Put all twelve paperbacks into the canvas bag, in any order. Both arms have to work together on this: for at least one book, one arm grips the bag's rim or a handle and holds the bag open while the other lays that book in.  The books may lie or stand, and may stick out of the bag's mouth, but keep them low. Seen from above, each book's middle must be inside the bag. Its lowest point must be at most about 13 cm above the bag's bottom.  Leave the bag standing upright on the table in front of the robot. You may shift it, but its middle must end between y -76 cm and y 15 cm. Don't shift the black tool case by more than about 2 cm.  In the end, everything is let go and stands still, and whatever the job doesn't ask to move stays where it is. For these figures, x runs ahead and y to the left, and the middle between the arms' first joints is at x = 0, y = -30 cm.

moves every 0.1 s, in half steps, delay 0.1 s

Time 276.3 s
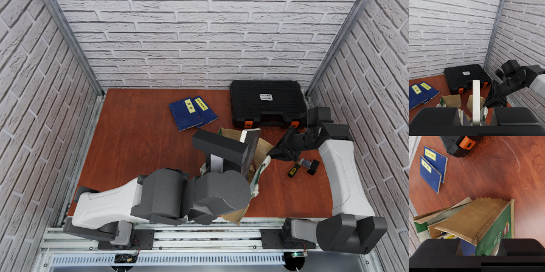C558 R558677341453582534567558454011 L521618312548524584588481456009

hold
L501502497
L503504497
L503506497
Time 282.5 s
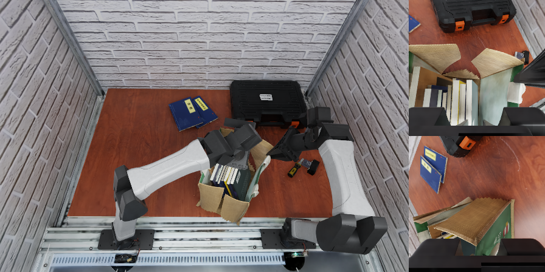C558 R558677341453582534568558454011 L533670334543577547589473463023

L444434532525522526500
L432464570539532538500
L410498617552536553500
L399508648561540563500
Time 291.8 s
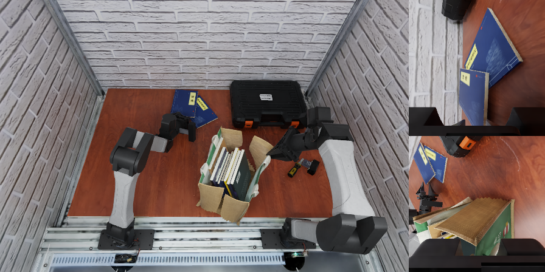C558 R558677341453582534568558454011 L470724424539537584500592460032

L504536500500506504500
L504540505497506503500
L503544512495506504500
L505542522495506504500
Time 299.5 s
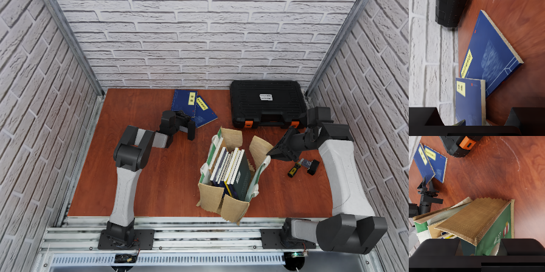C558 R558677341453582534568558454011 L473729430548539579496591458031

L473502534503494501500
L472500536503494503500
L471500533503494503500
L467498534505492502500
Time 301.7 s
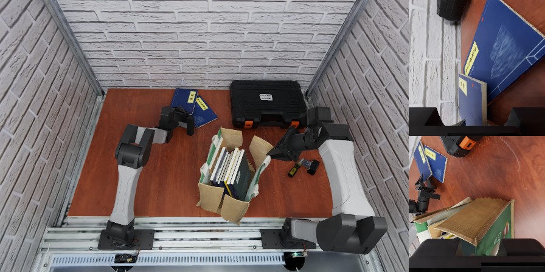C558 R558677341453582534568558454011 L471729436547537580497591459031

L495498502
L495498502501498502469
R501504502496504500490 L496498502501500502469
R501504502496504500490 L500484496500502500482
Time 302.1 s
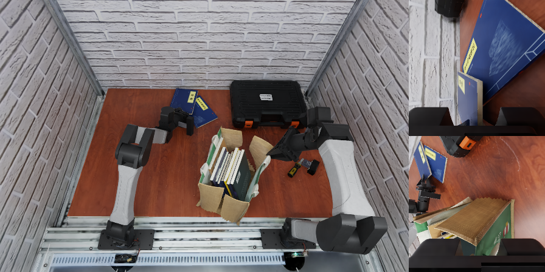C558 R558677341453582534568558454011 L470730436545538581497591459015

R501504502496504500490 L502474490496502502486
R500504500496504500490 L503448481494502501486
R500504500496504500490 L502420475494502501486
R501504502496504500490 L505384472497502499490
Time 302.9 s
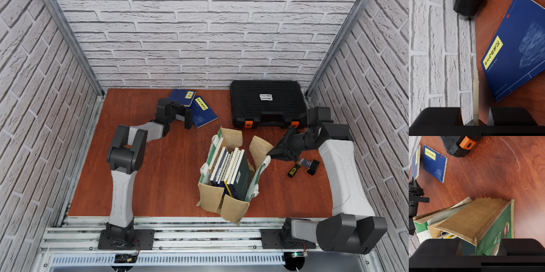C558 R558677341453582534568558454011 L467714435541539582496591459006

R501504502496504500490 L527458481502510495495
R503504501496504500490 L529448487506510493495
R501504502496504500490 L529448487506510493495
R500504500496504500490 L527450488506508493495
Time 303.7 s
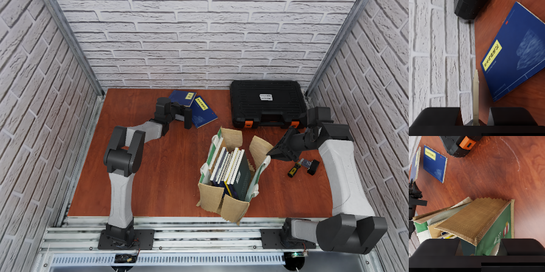C558 R558677341453582534568558454011 L469711432544540581497590457006

R501504502496504500490 L506490504506502499495
R503504501496504500490 L501490506
R501504502496504500490 L498492505
R500504500496504500490 L497496503
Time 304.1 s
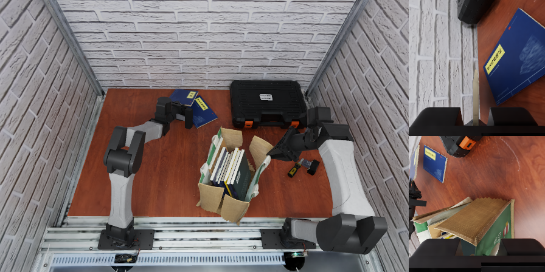C558 R558677341453582534568558454011 L470709433545538581497591459006

hold
R501504502496504500490
R501504502496504500490 L498504501
R501504502496504500490 L498504501
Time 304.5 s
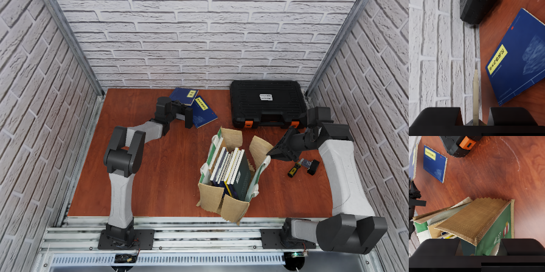C558 R558677341453582534568558454011 L470709433545537581497592460006

R501504502496504500490 L498504501
R501504502496504500490 L498504501
R501504502496504500490 L498504501
R501504502496504500490 L498504501
R501504502496504500490 L498504501
R501504502496504500490 L498504501
R501504502496504500490 L499504483488492492495
R501504502496504500490 L501502467477486484495
R500504500496504500490 L516472434467478471495
R501504502496504500490 L533434407462474460495
R501504502496504500490 L549396388464472453495
R503504501496504500490 L555376382464468448495
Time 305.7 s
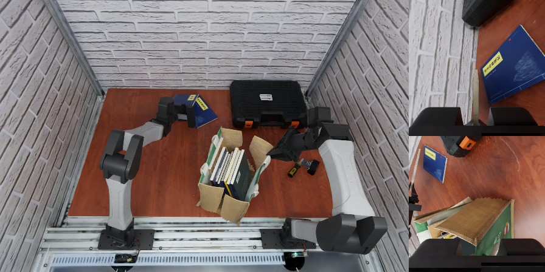C558 R558677341453582534568558454011 L474701422543542580514584448006

R501504502496504500490 L548382378461466447495
R500504500496504500490 L539404375455464448495
L536416379451462449495
R500504500496504500490 L535412382454462450495
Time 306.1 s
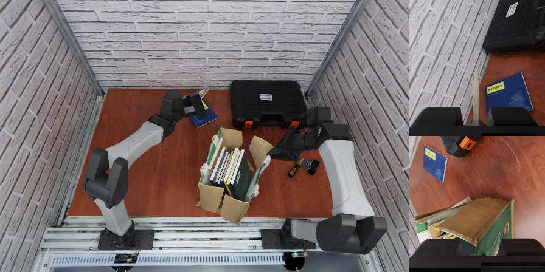C558 R558677341453582534568558454011 L486675402544541580545567441006

R503504501496504500490 L537402381456462450495
R503504501496504500490 L535396377458460451495
R501504502496504500490 L534392380460460450495
L531394379461460452495
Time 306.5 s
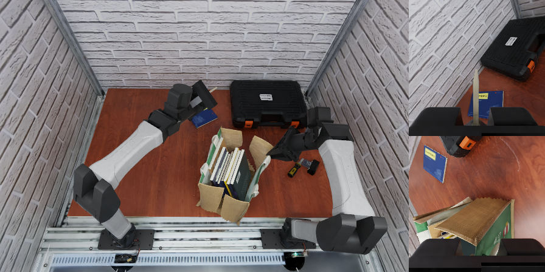C558 R558677341453582534568558454011 L497654385544540580567544441006

L528400385464462453495
R500504500496504500490 L524404391464462455495
R501504502496504500490 L527422394470462457495
R501504502496504500490 L533442398474464461495
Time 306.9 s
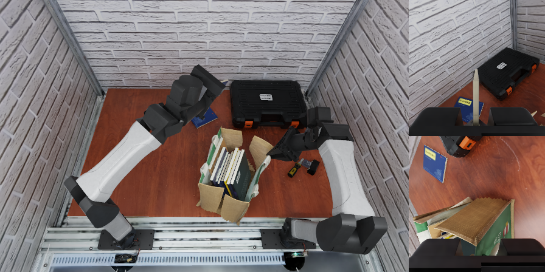C558 R558677341453582534568558454011 L504629367545533583583518447006

R501504502496504500490 L551494389474468470495
R500504500496504500490 L562530383473470479495
R501504502496504500490 L568552373475474487495
R503504501496504500490 L567552370478474490495
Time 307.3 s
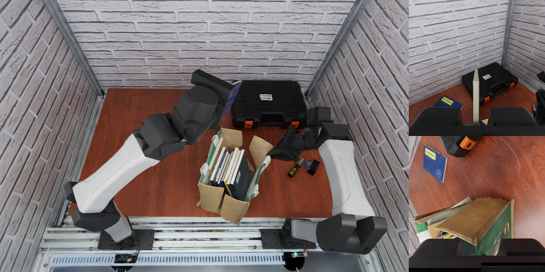C558 R558677341453582534568558454011 L515626347546533582587503451006

R503504501496504500490 L564540373482476488495
R500504500496504500490 L562532378486478489495
L551522409489484490495
L543520435490490493495
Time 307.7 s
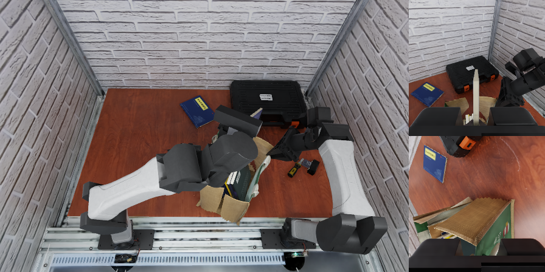C558 R558677341453582534568558454011 L531628322549535580586491451006

R503504501496504500490 L519520474495490498495
R501504502496504500490 L502518499497488503495
R500504500496504500490 L492520508499490507495
L494518507499492507495
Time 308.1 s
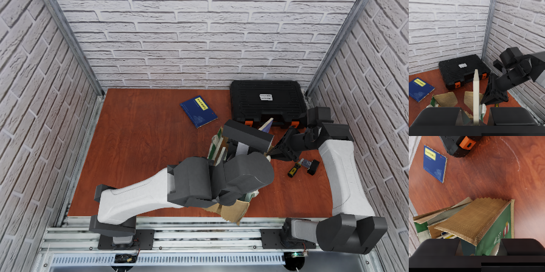C558 R558677341453582534568558454011 L532628319549535580587488452006

R501504502496504500490 L498520505499492507495
R503504501496504500490 L498520505499492507495
R501504502496504500490 L500518504498494505495
R500504500496504500490 L499514503
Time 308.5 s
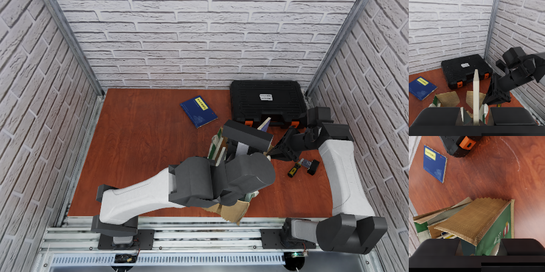C558 R558677341453582534568558454011 L532630320546536581588490454006

L498506501
R501504502496504500490
R503504501496504500490
R501504502496504500490
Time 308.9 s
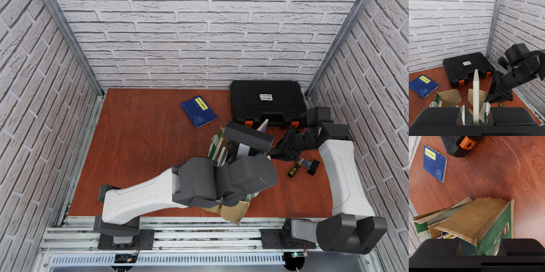C558 R558677341453582534568558454011 L532631320545537581589491455006

R500504500
L502522490488506503495
R501504502496504500490 L503546481474510505495
R501504502496504500490 L501580478456510509495
R503504501496504500490 L500604476439510512495
R501504502496504500490 L505618476431510513495
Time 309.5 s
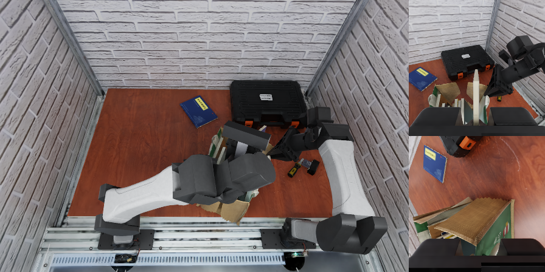C558 R558677341453582534568558454011 L531638319545549575589486456006

R500504500496504500490 L509624470425510514495
L516622471427512513495
R501504502496504500490 L521624473430514514495
R501504502496504500490 L529626487437514517495
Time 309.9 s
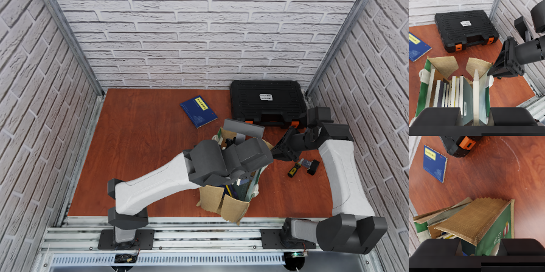C558 R558677341453582534568558454011 L532657321540575553590478462006

R501504502496504500490 L534624498444516516495
R501504502496504500490 L534616507452514515495
R501504502496504500490 L529602511458514510495
R501504502496504500490 L521586513466514507495
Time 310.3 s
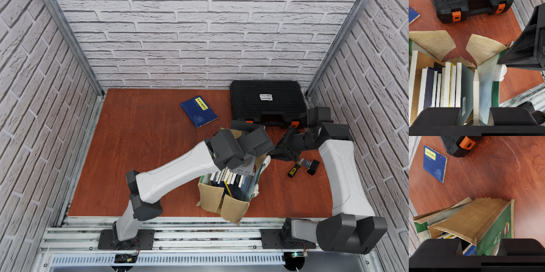C558 R558677341453582534568558454011 L535675325533588535592479466006

R500504500496504500490 L516578512469514505495
R501504502496504500490 L516562511477512503495
R503504501496504500490 L512550508482510504495
R501504502496504500490 L508534499486508504495
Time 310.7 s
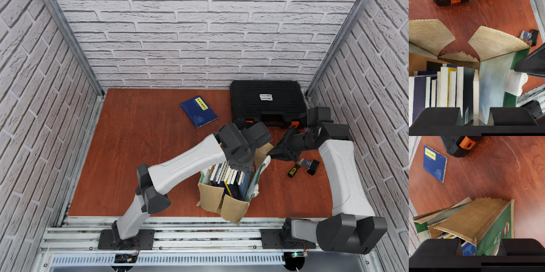C558 R558677341453582534568558454011 L537683329531591526592478466006

R500504500496504500490 L504522494490508502495
L499512492494506501495
R501504502496504500490 L497506493494506501495
R503504501496504500490 L497508493494506501495
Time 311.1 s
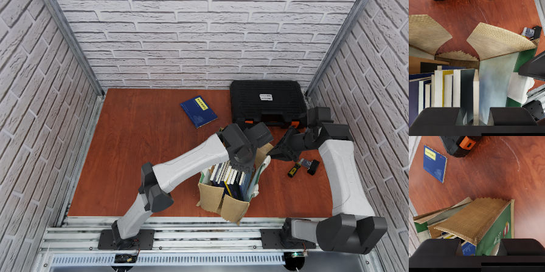C558 R558677341453582534568558454011 L537685329531592525592478466006

R501504502496504500490 L497506493494506501495
R500504500496504500490 L495506494495504502495
L497504493
R501504502496504500490 L497504493
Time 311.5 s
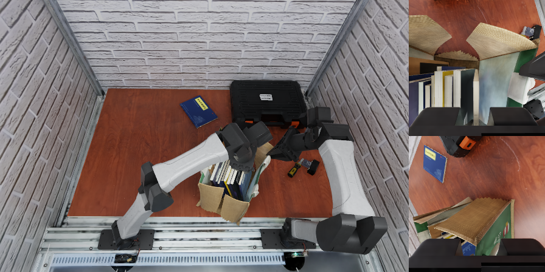C558 R558677341453582534568558454011 L537685329532592523591478465006

R503504501496504500490 L497504493
R503504501496504500490 L498504495
R500504500496504500490 L498504496
L499504498
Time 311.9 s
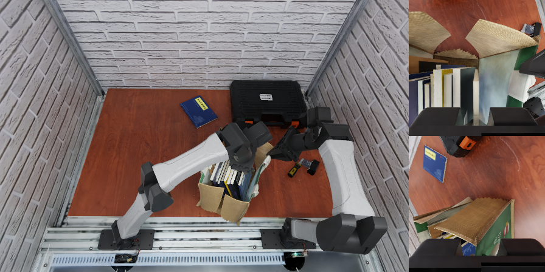C558 R558677341453582534568558454011 L537685328531592522591478465006

hold
R501504502496504500490
R503504501496504500490
R501504502496504500490
R500504500496504500490
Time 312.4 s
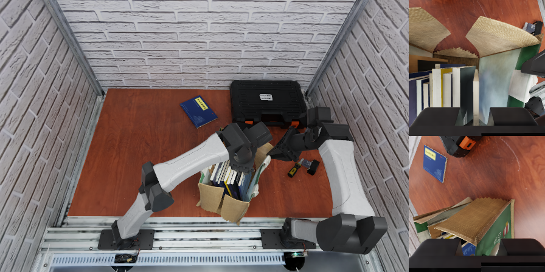C558 R558677341453582534568558454011 L537686328531593521591478465006

hold
R501504502496504500490 L500498500502500499514
R501504502496504500490 L498498501502500499513
R501504502496504500490 L492496501500500500513
R501504502496504500490 L484492503501500502500
R501504502496504500490 L485484500
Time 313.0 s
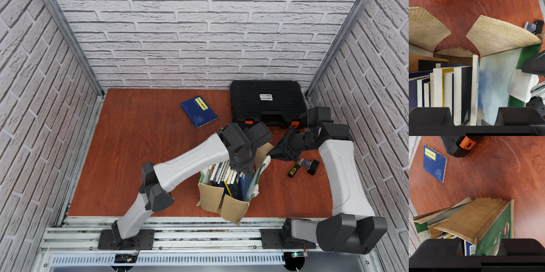C558 R558677341453582534568558454011 L536686328530593521591479465018

R501504502496504500490 L486476504
R503504501496504500490 L492454508504500489500
R501504502496504500490 L497440512508498483500
R500504500496504500490 L502420510513498475500
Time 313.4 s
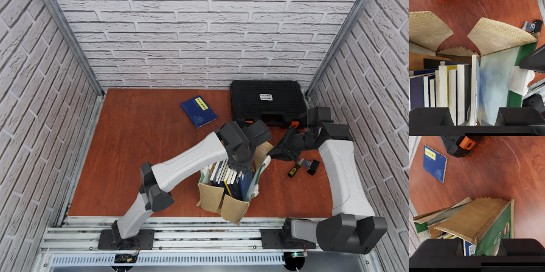C558 R558677341453582534568558454011 L535683328530593522591479464018

L505386506520498462500
R501504502496504500490 L500364535535498456500
R501504502496504500490 L495358568547498453500
R501504502496504500490 L479396621555494467500
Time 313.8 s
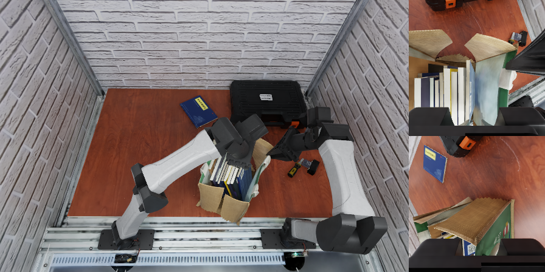C558 R558677341453582534568558454011 L534669330543585531587470461018

R501504502496504500490 L470438664558488483500
R501504502496504500490 L467468692558484492500
R500504500496504500490 L470476697557484496500
R501504502496504500490 L472474692557484496500
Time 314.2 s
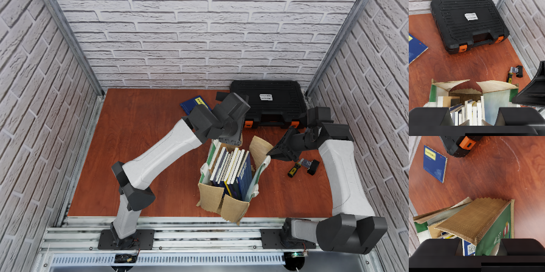C558 R558677341453582534568558454011 L526661359544570556589476461018

R503504501496504500490 L474470691559486495500
R501502502496504500490 L474478691558486498500
R500504500496504500490 L472484692556484499500
L470484693555484502500
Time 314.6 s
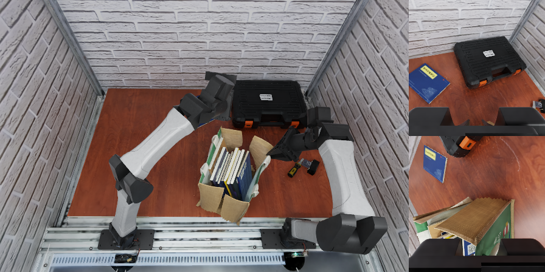C558 R558677341453582534568558454011 L520659383539555574592484463018

R501504502496504500490 L468480689555484500500
R501504502496504500490 L468490679553482501500
R503504501496504500490 L468490670553482501500
R501504502496504500490 L473524641545482504540
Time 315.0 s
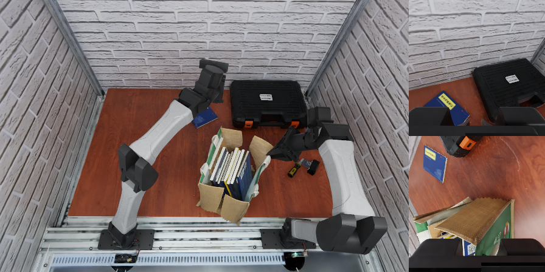C558 R558677341453582534568558454011 L513663411530541586595495470018

R500504500496504500490 L479560621536482508540
L483606600526484515535
R501504502496504500490 L483640591519482518513
R501504502496504500490 L480664583512482523500
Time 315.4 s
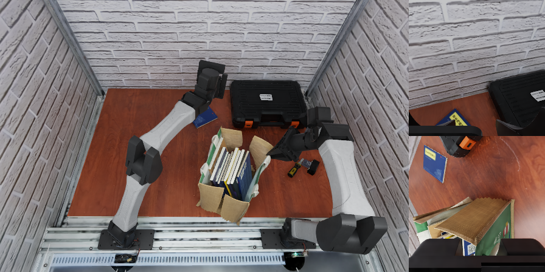C558 R558677341453582534568558454011 L510678426521532593597506476066

R501504502496504500490 L475668581511482524500
R501504502496504500490 L475658577509484520500
R501504502496504500490 L475646572509486516500
R501504502496504500490 L485610570510490509500
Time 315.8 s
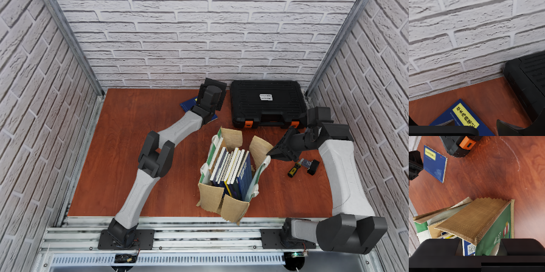C558 R558677341453582534568558454011 L507714437509538592596521482066

R501504502496504500490 L493576567512494501500
R501504502496504500490 L499530557514496496500
R501504502496504500490 L501504546515498493500
R501504502496504500490 L500488529513498494500
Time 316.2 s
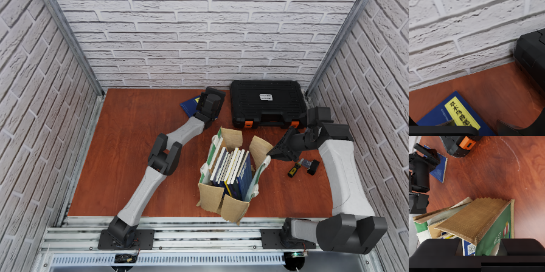C558 R558677341453582534568558454011 L506724443507536593596523484066

R501504502496504500490 L499488518508498494500
R501504502496504500490 L499494512506498495500
R501504502496504500490 L499498512505498496500
R501504502496504500490 L496502511
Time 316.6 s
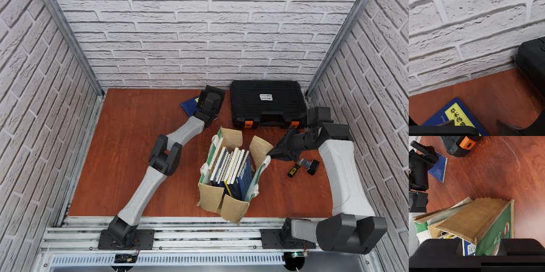C558 R558677341453582534568558454011 L507722445507533594596522485066

R501504502496504500490 L495502509
R501504502496504500490 L494504507
R501504502496504500490 L495504504
R501504502496504500490 L499504503
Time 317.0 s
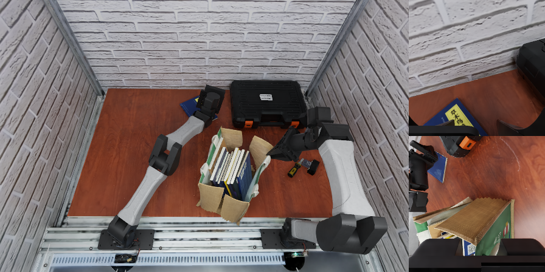C558 R558677341453582534568558454011 L506722446507533594597522486066

R500504500496504500490
R501504502496504500490
R501504502496504500490
R501504502496504500490 L501504497
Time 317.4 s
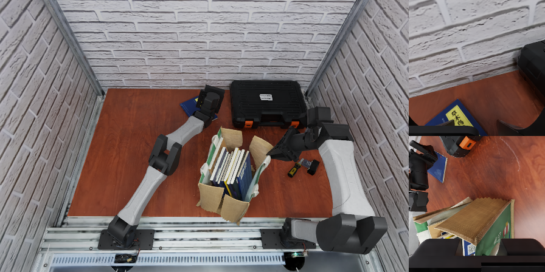C558 R558677341453582534568558454011 L506722446507532595597521486066

R501504502496504500490 L501504497
R501504502496504500490 L501504497
R501504502496504500490 L501506497
R501504502496504500490 L501504497
R501504502496504500490 L501506497
R501504502496504500490 L501504497
R501504502496504500490 L501504497
R501504502496504500490 L499504498
R501504502496504500490 L499504498
R501504502496504500490 L499504498
R501504502496504500490 L499504498
R501504502496504500490 L499504498
R501504502496504500490
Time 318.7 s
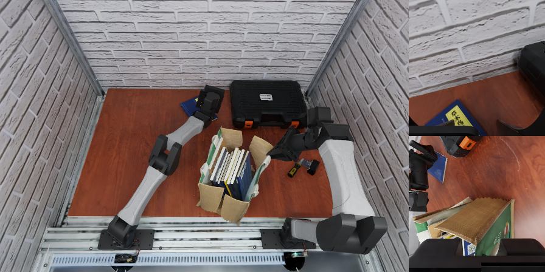C558 R558677341453582534568558454011 L506722446507532595597521486066

R501504502496504500490
R501504502496504500490
R501504502496504500490 L500506500501500502500
R501504502496504500490 L501510502
R501504502496504500490 L501524502
R501504502496504500490 L502532504
R501504502496504500490 L504530505
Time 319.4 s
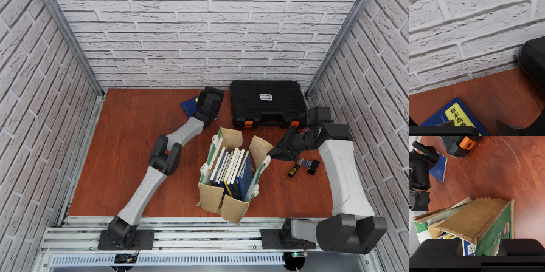C558 R558677341453582534568558454011 L506727446506534594597522486066

R501504502496504500490 L502522505
R501504502496504500490 L502510505506502499500
R501504502496504500490 L502508505
R501504502496504500490 L500510500503502501500
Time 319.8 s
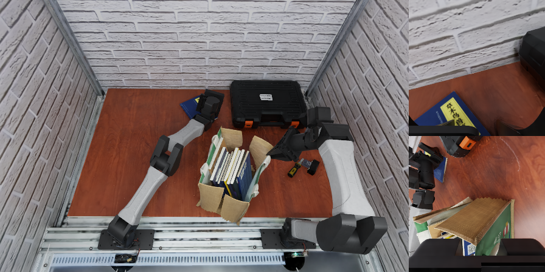C558 R558677341453582534568558454011 L506729446506532595597521487066

R501504502496504500490 L496512495
R501504502496504500490 L493512490495502504500
R501504502496504500490 L489514485492502506500
R501504502496504500490 L487512480490502507500
